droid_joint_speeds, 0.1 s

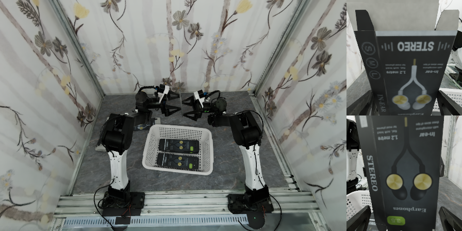R joints 18 134 82 83 -77 37, 422 9 206, -13 99 11, 99 14 -10, 94. L joints -12 119 74 70 75 -25, 417 41 259, -1 -100 8, -100 1 3, 89. Camera -155 44 883, 61 3 -79, 2 -100 -2

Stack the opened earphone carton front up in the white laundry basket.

[0.06, -0.09, -0.10, -0.19, 0.00, -0.21, 0.00, 0.00, 0.00, -0.02, 0.00, 0.00, 0.00, 0.08]
